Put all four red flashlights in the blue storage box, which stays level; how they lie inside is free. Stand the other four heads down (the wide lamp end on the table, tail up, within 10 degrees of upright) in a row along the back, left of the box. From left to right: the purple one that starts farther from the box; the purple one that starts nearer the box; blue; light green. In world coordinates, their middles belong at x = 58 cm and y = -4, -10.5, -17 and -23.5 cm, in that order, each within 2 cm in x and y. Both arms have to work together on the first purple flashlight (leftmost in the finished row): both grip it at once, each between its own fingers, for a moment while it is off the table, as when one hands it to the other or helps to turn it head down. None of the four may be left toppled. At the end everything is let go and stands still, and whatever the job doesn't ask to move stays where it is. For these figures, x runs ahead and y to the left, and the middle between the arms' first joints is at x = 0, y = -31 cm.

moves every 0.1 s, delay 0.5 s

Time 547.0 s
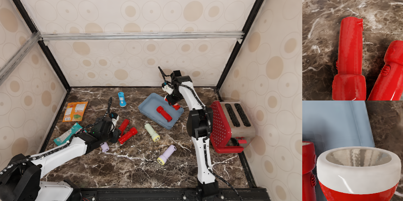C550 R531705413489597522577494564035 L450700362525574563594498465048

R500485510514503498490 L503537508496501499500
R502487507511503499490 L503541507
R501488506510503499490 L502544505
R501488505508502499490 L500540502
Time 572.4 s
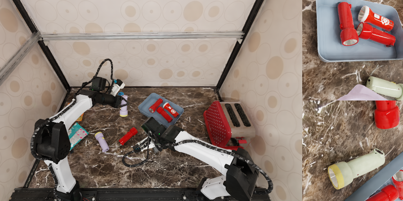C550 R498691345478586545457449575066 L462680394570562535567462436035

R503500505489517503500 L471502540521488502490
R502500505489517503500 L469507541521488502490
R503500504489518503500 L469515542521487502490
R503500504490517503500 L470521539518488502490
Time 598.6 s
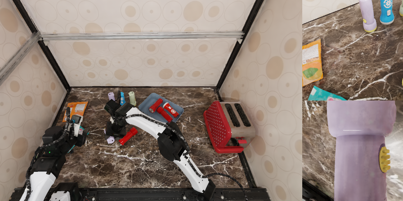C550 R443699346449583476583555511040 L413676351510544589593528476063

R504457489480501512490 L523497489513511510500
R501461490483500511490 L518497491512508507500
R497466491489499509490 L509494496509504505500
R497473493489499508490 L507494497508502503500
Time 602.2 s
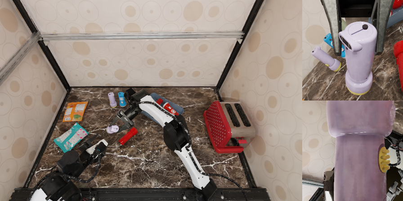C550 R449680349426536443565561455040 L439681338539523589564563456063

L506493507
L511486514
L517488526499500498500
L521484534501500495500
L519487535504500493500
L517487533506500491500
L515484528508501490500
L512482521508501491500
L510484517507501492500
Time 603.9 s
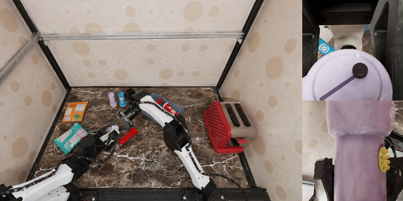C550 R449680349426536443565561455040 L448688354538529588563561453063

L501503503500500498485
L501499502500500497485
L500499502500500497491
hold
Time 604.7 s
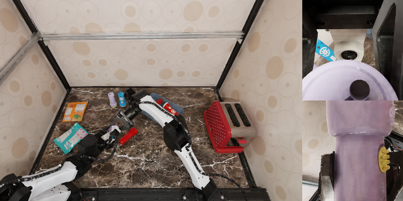C550 R449680349426536443565561455040 L449689357539526589564562454049

L501501500500500500486
L501501499500500500487
L501501499499500500487
L500501500499500500487
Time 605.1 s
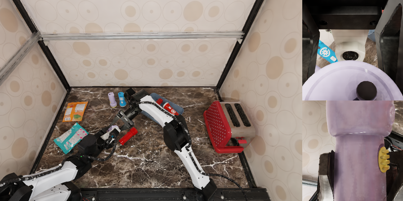C550 R449680349426537443565561455040 L449689357539525589565560455043

hold
hold
hold
hold
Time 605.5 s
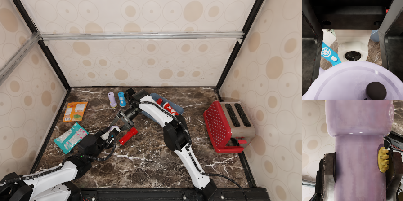C550 R449680349426537443565561455040 L449689357539524589566560455036

R499499500500500501517
R499499500500500501517
R500499500500500501513
L501496501
R501501499 L501494501
R501501498 L501493501
R505498501498501499500 L501494501
R508496504498502499500 L500494502
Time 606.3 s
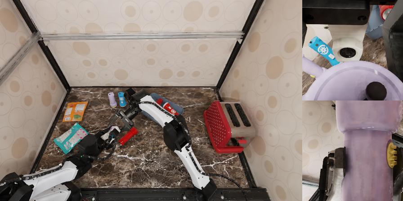C550 R449680349426536444565562455056 L449690357538527588566559453036

R518491511499505499500 L500494502
R528487518499508499500 L500494502
R528487518500508499500 L501494501
R533488520500509497500 L501495501
R535493518500510494500 L501496501
R534499514499509492500 L500496501
R536508511500511486507 L495498512501497500490
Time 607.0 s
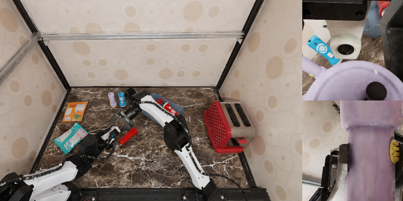C550 R450680350425536444564562454056 L449691357538527588566559453036

R537515509501512481507 L490498524500493499490
R534519504501512478507 L485502535499490497490
R529519505502511478500 L482506540498489496490
R525519505502510480500 L482507539498489495490
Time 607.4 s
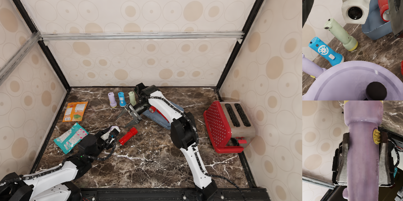C550 R460676357420536452559561448056 L449690357539526588566559454036

R523521506502510479500 L482507538497489493490
R522522506502510479500 L482507538498489491490
R521521506502510479500 L481508538498489490490
R520520506502509479505 L481511538496489489490
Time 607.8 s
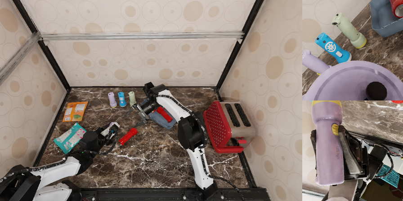C550 R470678359421546459561553441064 L445690364532527591569560458036

R519520505502509479505 L481512538496489488490
R517519504502509479500 L482511538496489487490
R515519503503509478500 L481513538495489486490
R512519502504508477500 L481515537493489485490
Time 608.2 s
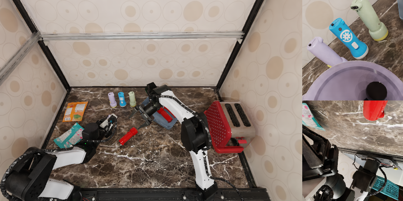C550 R475682359427559465565543437065 L439693377522528593575556465036

R509519501504507478500 L482515535493490485490
R506519502505507477500 L481518534491489484490
R504519505506508476500 L481524534489489483490
R503518507506507478500 L483526528489490485490
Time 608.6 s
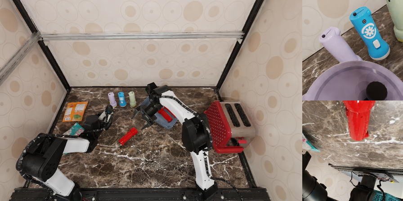C550 R479686361435570472566534433070 L433696390513529595584548474036

R499522507507507477500 L482528528488490484490
R496530507506508475500 L482529529487490483490
R497532507505507476500 L485527525488491484490
R495527506505507479500 L486526524489492485490
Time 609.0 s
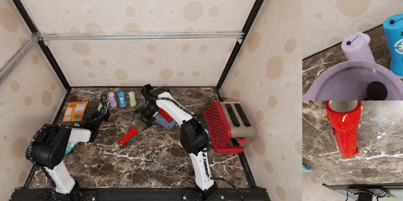C550 R479690360446581477569526432070 L427696403507528596592535483036

R496521506505507481500 L489526520489493487490
R497516506505507483500 L490525520489494488490
R498516505504506485500 L491524517490494489490
R501518503503505486500 L491524512490495491490
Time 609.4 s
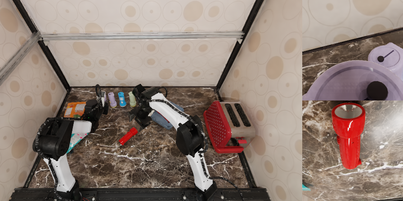C550 R475691360458590486570522432070 L422698414502532595597521491036

R505518503501505487500 L494524506491496493490
R508517505501505489500 L495527503491497495490
R510516505501504490500 L496528502492498496490
R511516505500503491500 L496529503493498497490
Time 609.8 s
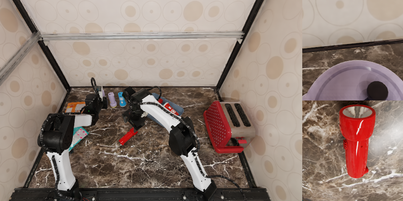C550 R469693361467594492571519432070 L418698423500535594600509497036

R510516504500503491500 L496529503493498497490
R509516504500503491500 L496527503494498498490
R508514504500503493500 L496524503494498498490
R506509503501502495500 L496521502495498498490
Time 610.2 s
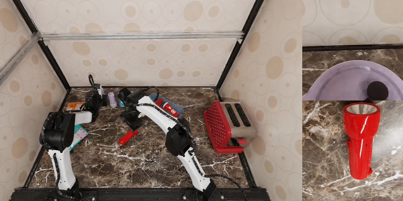C550 R467694360471595494570517431070 L417699426499537593600503499036

R503503502 L496518501495498498490
L496518499495498498490
L496517499495498498490
L496518498495498499490
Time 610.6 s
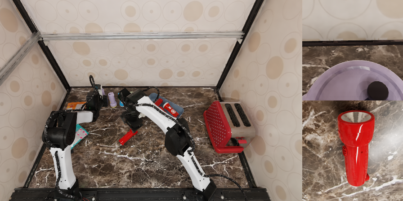C550 R468696361475597494570514430070 L417703428499539592600502500036

L496518498495498499490
L496517498495499499490
L496512498496499499490
L498505499
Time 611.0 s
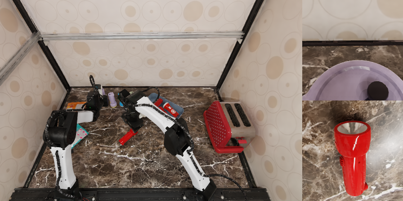C550 R470697362478598495569512429070 L417704428499539592600501500036

hold
L502498501
L502498500
hold
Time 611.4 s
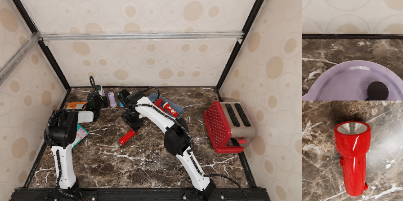C550 R470697362478598496569512429070 L416708428499542591600500501036

hold
hold
hold
hold
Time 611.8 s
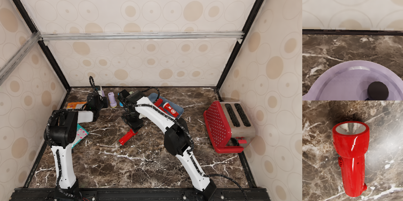C550 R470698362479598495569512429070 L416708428498543590600500502036

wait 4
R501501507501500500500 L500500500
R502504513503500499500 L500502501
R502505519508500496500 L500505501
R501506523512499494500 L500508501
R500521522511499491500 L500509500
R499535519508499490500 L500510500
R496542515506498490500 L500509500
R497547511505498492500 L500508499
R499549508504499493500 L500507499
R502542507504500495500 L500507499500500500515
R501532508504500498500 L500508499500500500515
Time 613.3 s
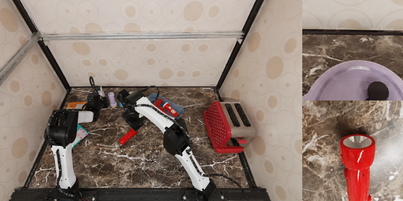C550 R470700365483599502570513430070 L416709428499543590600500502036

R501522507504500499500 L500508499500500501512
R501514507504500500500 L499511497
R500505507505500500500 L499510494497500501500
R499500507505500500500 L499504491497500501500
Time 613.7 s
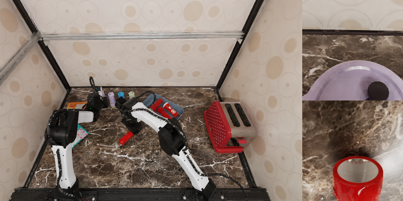C550 R470713366491600503572508431070 L416709428499543590600500502037

R499496508505500500494 L500491483
R499494507504500500494 L499479476
R501494506503500500490 L499462472
R501494506503500500493 L499444474504500500500
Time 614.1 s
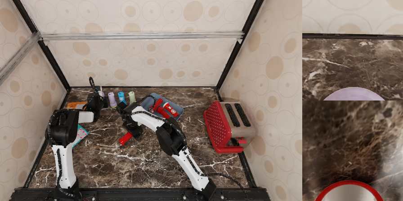C550 R471722365492600503572507431070 L416709429499541591600499502050

R501494505 L500441477504500500500
R500494505503500500474 L500452470
R500495504502500501474 L500466463
R500495503501500501487 L500478461
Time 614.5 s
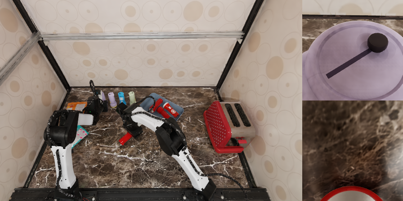C550 R470722366492600504572508431063 L415713422498546589600500502050

R500495502501500501488 L500484462
R499495501501500501488 L500488464
R501493499501500501488 L500492474
R503491496 L501493485
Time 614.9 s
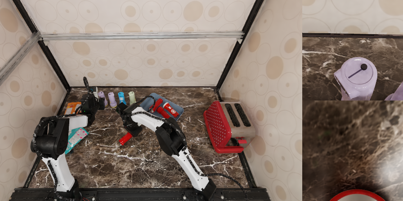C550 R471722366493600505572509431045 L415696415499541591600499502050

R507483493 L501492494
R509476490 L501493495
R506470493 L501492495
R504469495 L501493495
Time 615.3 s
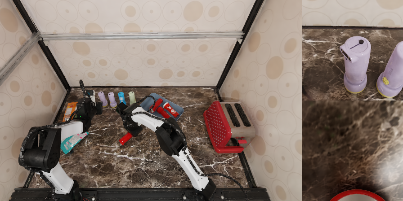C550 R471722367493600506572509432044 L415693404499543590600499501050

R501472497499500499490 L501493496
R500476498 L500495498
R503487496497500498490 L499498499
R502492497496500498490 L498501500
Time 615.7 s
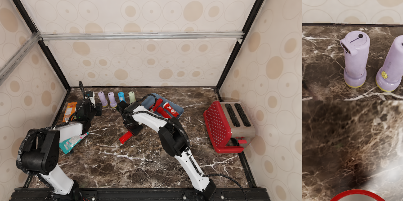C550 R472716366491599508572512432044 L415693402499543590600499501050

R501496498496500498490
R499500498496500498490
R499507498495500497490
R499514497494500496490
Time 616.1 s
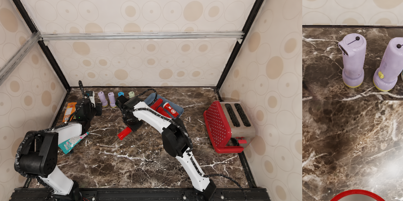C550 R471705367489599510572515432044 L415691401500543590600499501050

R499516498494500495490
R499515498494500496490
R500516498495500496490
R501518496495500496490
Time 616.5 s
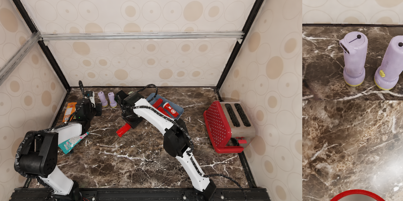C550 R471697367487598513572518432044 L415691401499543590600500501050

R501520496495500496490
R500520497495500496490
R500520498495500497490
R499519499495500497490
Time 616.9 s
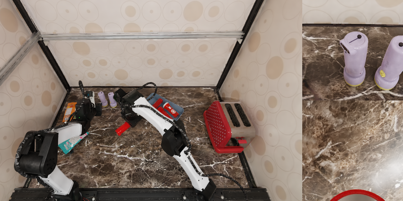C550 R470695368487598512572518432044 L415691401499543590600500501050

R500518499496500497490
R499511498497500499490
R499503498
R500499498
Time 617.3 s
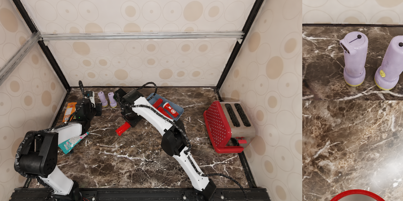C550 R470695368488599511572516432044 L415691401499543590600500501050

R500499498
R499499498
R500499498
R500498499
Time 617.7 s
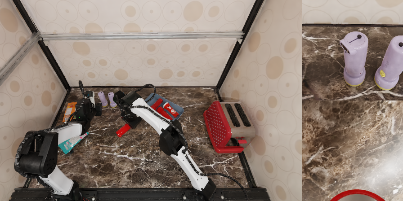C550 R470700368491599509572512432044 L415691401499543590600500501050

R500497500
R499494501
R498493501
R499493501
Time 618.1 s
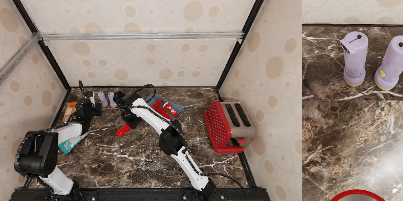C550 R470700367491599508572511432044 L415691401499543590600500501050

R499494502
R499494502
R499494501
R499494501
R499494501
R499496501
R499498501
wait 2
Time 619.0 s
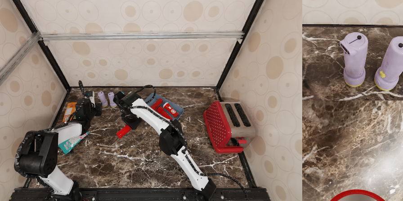C550 R470701367492599506572510432044 L415691401499543590600500501050

hold
hold
hold
R502501503501493499490
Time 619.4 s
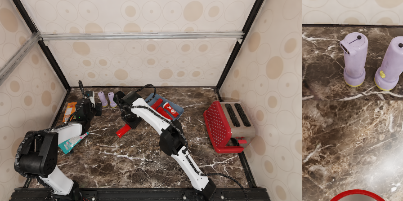C550 R470700367491599507572512432044 L415691401499543590600500501050

R502501506502487499490
R503500509503480500490
R505500512504477500490
R506500515505474500490
R506499515506472500490
R505498514506471501490
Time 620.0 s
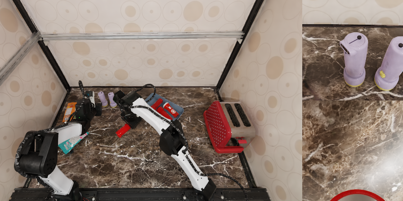C550 R470699367490599508574512434044 L415691401499543590600500501050

R504497513507470501490
R503496514508470501490
R502495516509471501490
R501495516510471501490
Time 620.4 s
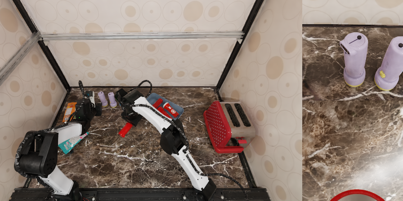C550 R471699371488599509586515451044 L415691401499543590600500501050

R501495516510471501490
R502496515510471500490
R502495515511471500490
R502495515511471500490
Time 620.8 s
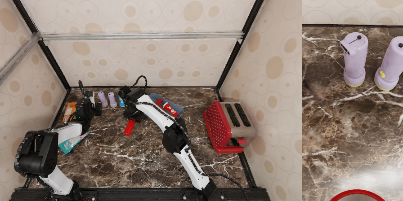C550 R472697375485598512596518477044 L415691401499543590600500501050

R502494515511471500490
R501493516512471500490
R501493516513471500490
R502493515513472499490
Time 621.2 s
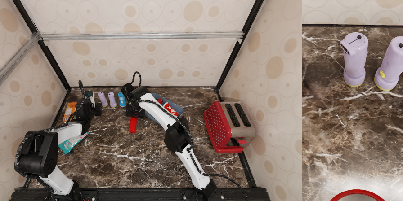C550 R473695379481597516598519504044 L415691401499543590600500501050

R501492515513472499490
R500492516514472499490
R500492515514472499490
R501492515515472499490
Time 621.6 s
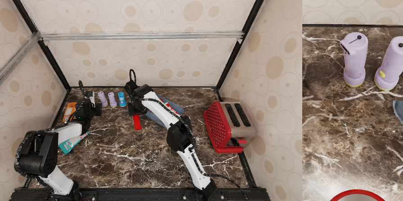C550 R475693383477595519594516531044 L415691401499543590600500501050

R500491515515472499490
R500491516516473498490
R500491516516473498490
R500493516516473497490
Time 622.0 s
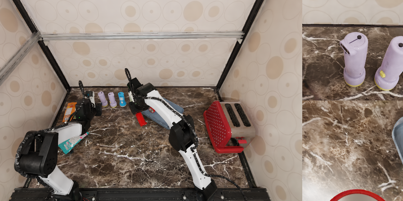C550 R476691387474594523583510555044 L415691401499543590600500501050

R500493515516473497490
R500493516516473496490
R500493515516474496490
R498494512512480498490
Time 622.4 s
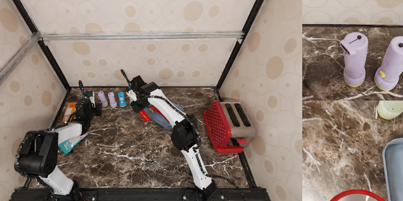C550 R477688391470591527566499575044 L415691401499543590600500501050

R498494511511482498490
R498495511511482498490
R498495511511483499490
R499495512512482498490
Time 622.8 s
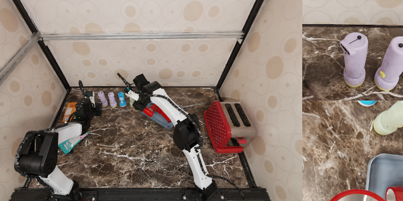C550 R479687394467589531546486588044 L415691401499543590600500501050

R500496512513481498490
R500497511512482498490
R498497508509487499490
R496496507506492501490
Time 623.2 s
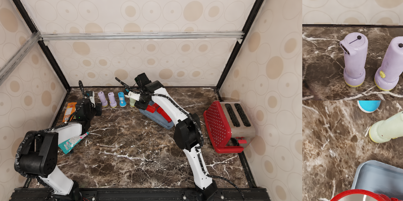C550 R479686397466588533529476593044 L415691401499543590600500501050

R495497504504495502490
R495497504503497503490
R495497504502497503490
R496497504502498503490
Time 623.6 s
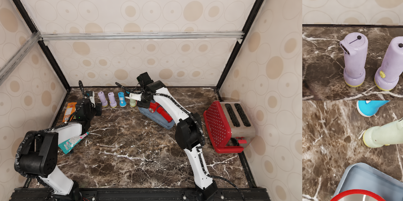C550 R480686399464586536513467593044 L415691401499543590600500501050

R497498503502498503490
R498499503
hold
hold
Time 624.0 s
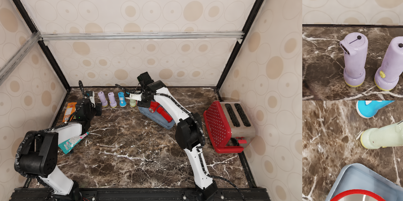C550 R480685400464586536509465593044 L415691401499543590600500501050

hold
hold
hold
hold
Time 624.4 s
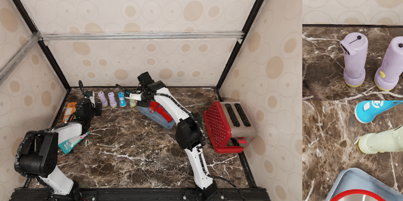C550 R479685400461584537508463593044 L415691401499543590600500501050

R501500504503494497490
R502500509508487494490
R503501512511482492490
R503502515513479491490
